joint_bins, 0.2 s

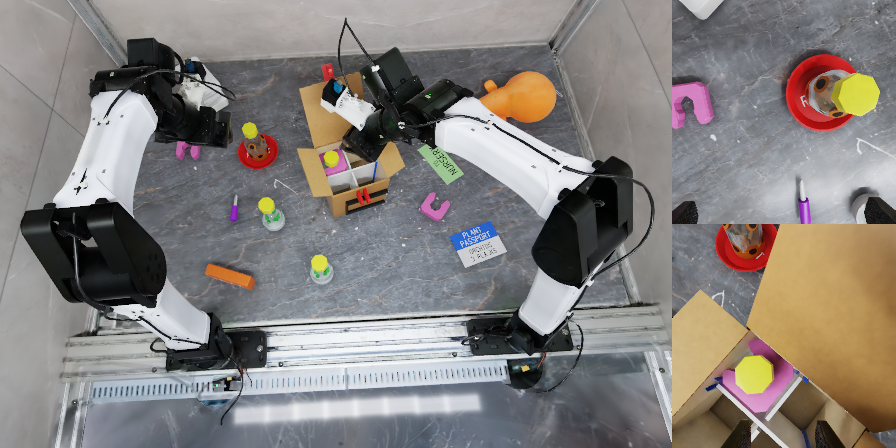R joints 36 110 94 -41 -12 -17, 382 13 168, 31 48 -82, 83 -56 -1, 38. L joints 3 104 91 -60 6 12, 412 305 165, 31 -10 -95, -18 -98 5, 90. Camera -21 53 804, 34 0 -94, -5 -100 -2

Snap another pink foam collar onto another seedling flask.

128 127 128 128 128 128 98 141 161 151 127 120 129 242
